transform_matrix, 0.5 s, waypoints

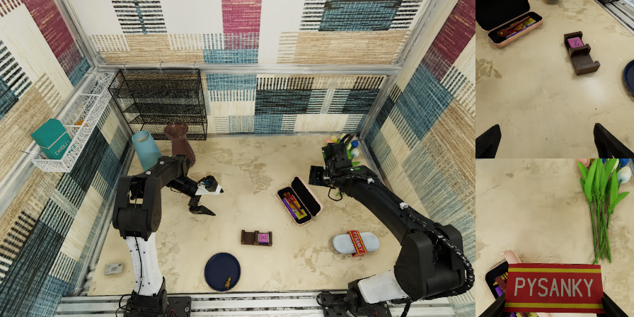R 387 -262 156, 58 -12 -80, -17 -99 2, 78. L 329 134 86, -19 -79 -58, -95 29 -8, 92. Camera -108 54 875, 63 0 -77, -1 -100 -1
right matrix: 0.794 -0.169 0.585 0.387 -0.124 -0.985 -0.116 -0.262 0.596 0.019 -0.803 0.156; gripper: 0.078
left matrix: -0.234 -0.953 -0.194 0.329 -0.535 0.292 -0.792 0.134 0.812 -0.081 -0.578 0.086; gripper: 0.092

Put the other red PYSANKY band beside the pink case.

right matrix: 0.730 0.292 0.618 0.384 0.228 -0.956 0.183 -0.196 0.645 0.008 -0.764 0.166; gripper: 0.068
left matrix: -0.233 -0.953 -0.194 0.329 -0.535 0.292 -0.792 0.133 0.812 -0.081 -0.578 0.086
